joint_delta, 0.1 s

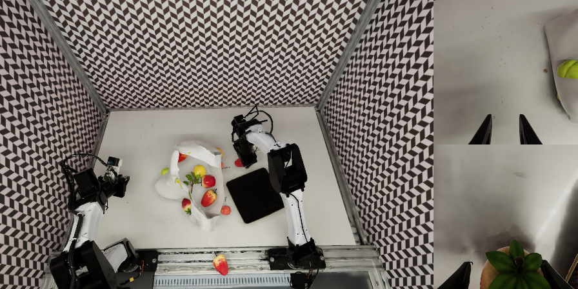R joints 21 130 104 -62 -1 90, 411 -142 27, 0 1 -100, -94 -34 0, 70. L joints 25 62 30 -16 28 29, 291 353 114, 72 -19 -67, -25 -97 0, 29. Camera -111 -29 978, 54 1 -84, -1 -100 -2

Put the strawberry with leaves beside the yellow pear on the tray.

R500500500500500500458 L500500500500500500499
